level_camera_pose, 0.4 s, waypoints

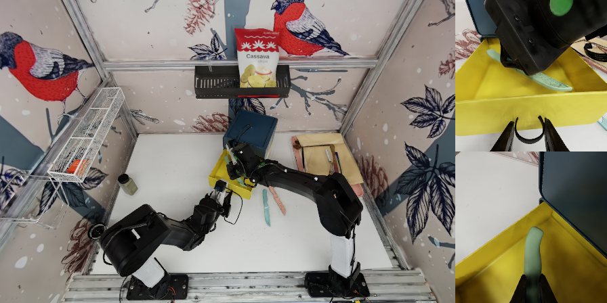R 14 752 549, -39 68 62, 88 7 47, 16. L -6 767 433, 44 27 85, 89 0 -46, 29. Camera 884, 0 77 64, 100 0 0
R503688387461568562588507547016 L498692358544527585589500454029

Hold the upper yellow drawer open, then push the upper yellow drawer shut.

R507693387469576558589501546000 L498692358544527585589500454012
